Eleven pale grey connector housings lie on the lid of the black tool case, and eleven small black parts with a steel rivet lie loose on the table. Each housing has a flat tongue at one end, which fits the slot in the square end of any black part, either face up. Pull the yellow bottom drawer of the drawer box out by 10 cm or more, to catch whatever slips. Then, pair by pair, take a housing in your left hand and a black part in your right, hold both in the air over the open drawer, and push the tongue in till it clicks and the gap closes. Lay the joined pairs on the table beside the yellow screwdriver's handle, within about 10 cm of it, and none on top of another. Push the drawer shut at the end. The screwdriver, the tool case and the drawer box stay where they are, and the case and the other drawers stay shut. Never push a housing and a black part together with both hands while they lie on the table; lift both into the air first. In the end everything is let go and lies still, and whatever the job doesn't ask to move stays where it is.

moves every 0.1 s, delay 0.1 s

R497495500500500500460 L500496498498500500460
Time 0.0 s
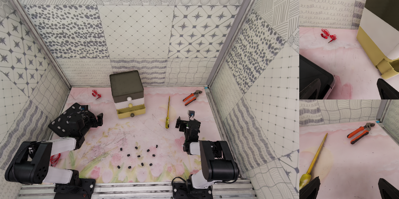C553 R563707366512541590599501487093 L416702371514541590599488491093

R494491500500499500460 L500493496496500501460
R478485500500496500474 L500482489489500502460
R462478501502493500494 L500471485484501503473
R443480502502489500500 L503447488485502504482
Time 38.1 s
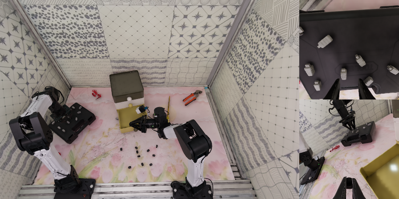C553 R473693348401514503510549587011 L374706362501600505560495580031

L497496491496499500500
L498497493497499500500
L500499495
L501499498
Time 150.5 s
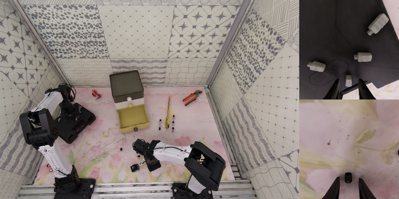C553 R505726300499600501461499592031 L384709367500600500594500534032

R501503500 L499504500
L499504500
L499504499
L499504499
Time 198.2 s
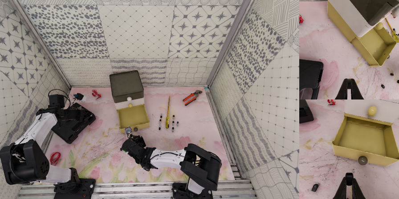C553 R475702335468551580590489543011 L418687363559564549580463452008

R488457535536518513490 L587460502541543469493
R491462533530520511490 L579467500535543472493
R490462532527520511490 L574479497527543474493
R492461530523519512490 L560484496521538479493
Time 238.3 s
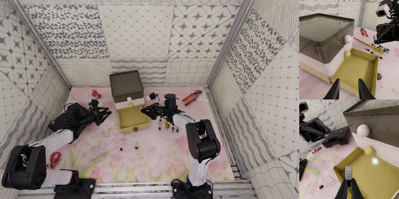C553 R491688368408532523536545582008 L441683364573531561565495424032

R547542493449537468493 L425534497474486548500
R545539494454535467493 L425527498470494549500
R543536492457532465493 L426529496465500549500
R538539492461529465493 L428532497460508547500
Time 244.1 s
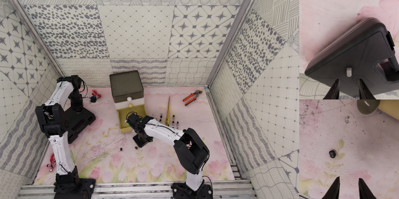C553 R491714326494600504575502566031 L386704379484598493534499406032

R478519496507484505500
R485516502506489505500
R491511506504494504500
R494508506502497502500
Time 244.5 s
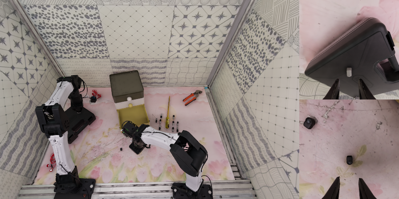C553 R486719321489599508562501579031 L386704379484598493534499406032

R495505505
R497505504
R497504504
R497504504
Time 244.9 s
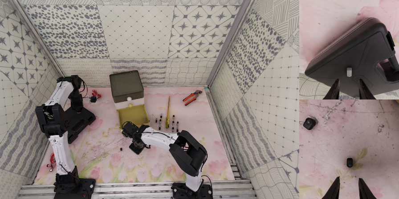C553 R485720322488599508560500580031 L386704379484598493534499406032

R497503503
R498502503
R499500502
hold
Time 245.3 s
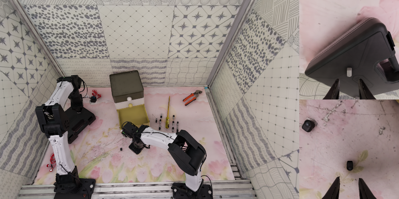C553 R485721322488599509560500580031 L386704379484598493534499406032

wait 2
R499503501 L500504500
R498507502 L499508499
R498507502 L499508499
R498508502 L499511497
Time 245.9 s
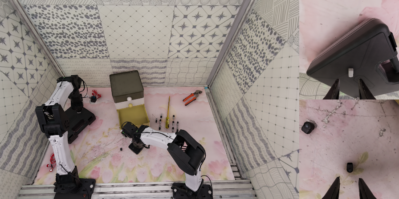C553 R484722323487599509560500580031 L386705380484598494534500406032

R498508502501500501500 L499511496
R499509502 L498513495
R500508501 L498511495
R502510499 L497510496
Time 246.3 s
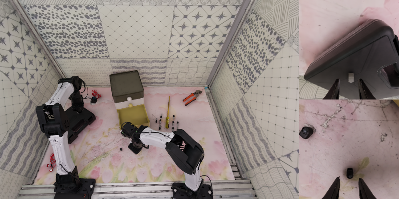C553 R483723324486598510560500580031 L386707380484598494534500406032

R503512499 L497510496
R504511498 L497509495
R504509498 L497507495
R504505498 L497504495
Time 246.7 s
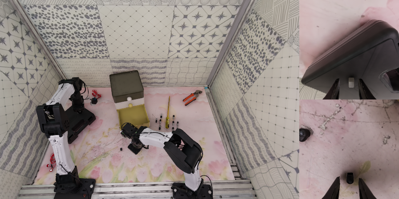C553 R482725324486598510560500580031 L386709380484598494534500406032

R504504498 L497504495
R504504498 L498504494
R505504497 L498504494
R504504498 L498503495
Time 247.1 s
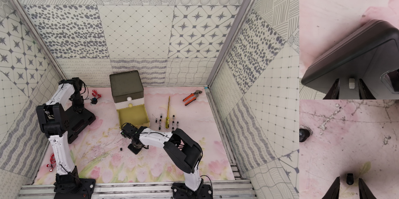C553 R482726324486598510560500580031 L386710380484598494534500406032

R504503498 L499500497
hold
hold
L500498500
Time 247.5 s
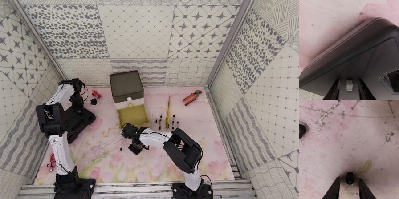C553 R483726323487599510560500580031 L386711379484598492534498406032

L500498500
L500498500
L500498500
hold
hold
L500498500
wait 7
R500500500500500500488 L500500500500500501484
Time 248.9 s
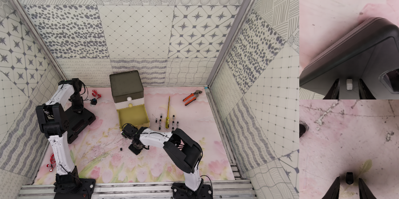C553 R483727323487599510560500580031 L386710379484598493534499406032

R500501500500500500487 L500501500500500501484
R500501500500500500487 L500501500500500501485
R499502500500500500493 L500502500500500501493
R499501501500500500492 L500501500500500500494
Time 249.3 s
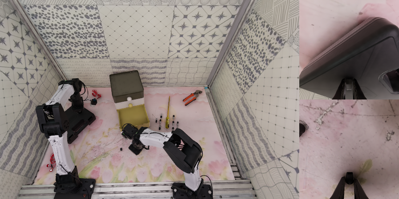C553 R483727323487599510560500580015 L386711379484598492534498406012

R499501500500500500495
hold
hold
hold
R499497500500500500489 L501494501501500501492
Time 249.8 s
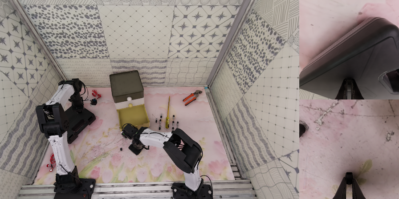C553 R483727323487599510560500580011 L386711379484598492534498406008

R499493500500500500489 L501488501501500501492
R499484501503500501490 L508475499503499498492
R498476502506499501490 L515464497505497495493
R495463509517499505490 L535455496513493484493
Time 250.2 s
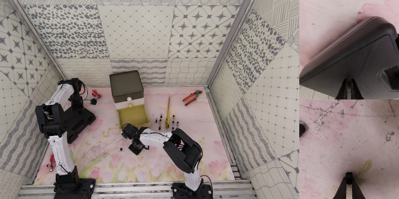C553 R484727324487599510560500580011 L386708378484598493534499406008

R491451516528499509490 L554453495520489473493
R484443522539500516490 L568458497526487462493
R478440528545502520490 L575464503530486455493
R476442532546505523490 L576471508529488451493
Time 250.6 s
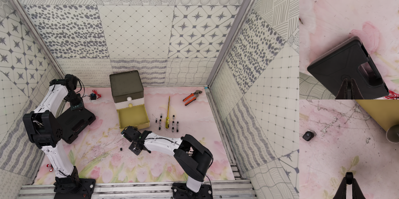C553 R483717326481592533559484579011 L398693373505599512544508410008

R474440535546509525490 L577473510528491450493
R474438537544513528490 L576471508525497449493
R474435537543515531490 L576468506523501449493
R478435536541519533490 L575465503521508449493
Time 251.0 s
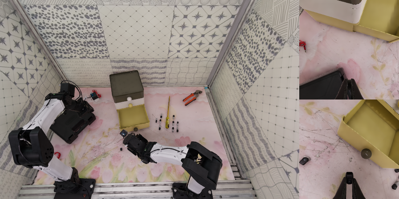C553 R479708333469569566567466566011 L419689369543583536556506418008

R481437534539521534490 L575463500519514449493
R485450533534523533490 L573465496515521451493
R489458531530525531490 L571467492512525454493
R491465529525524529490 L566473491507528460493
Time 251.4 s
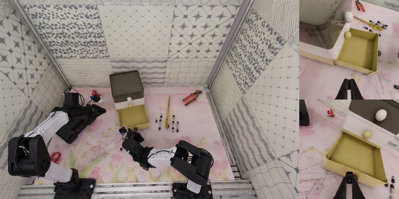C553 R474699342471535589584465541011 L439684365577551538548493413008

R491466528522523528490 L561483490501530465493
R491465525519521527490 L550491492498528472493
R495468522517520525490 L541494492497526477493
R500473515513516521490 L529491495499521483493
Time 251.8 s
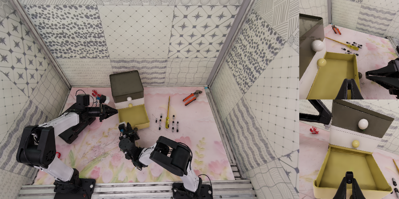C553 R471698351486514598595475517011 L457682362596524516521481404008

R502477510510512517490 L520489498501517486493
R503480505507507513490 L512488502503511490493
R501482504505504510490 L507491502503508493493
R499486502504503508490 L505494502503506495493
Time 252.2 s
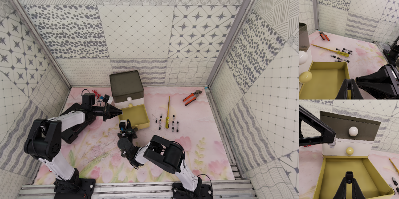C553 R471695354496506600599485505011 L462681361599513504507478403008

R498488501503502506490 L504497502502505496493
R497489501503501506490 L504499502501504497493
R497490501503501505490 L504500503501504497493
R497491501502500504490 L503500503501503498493
